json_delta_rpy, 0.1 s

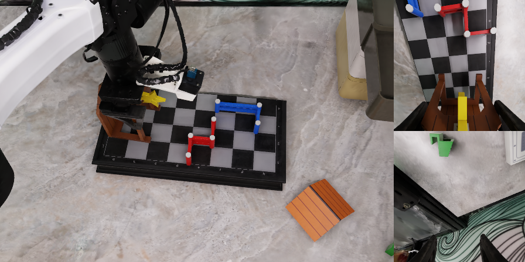R 137 -425 138, -15 -21 -96, 83 -56 -1, 51. L 367 91 145, 0 -13 -99, -98 18 -3, 79. Camera -24 -11 731, 50 1 -87, 1 -100 -1

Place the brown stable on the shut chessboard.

{"right": {"grip": 0.56}, "left": {"position": {"x": 5.0, "y": 0.0, "z": -0.3}, "rotation": {"roll": 0.1, "pitch": -0.1, "yaw": 0.6}, "grip": 0.41}}
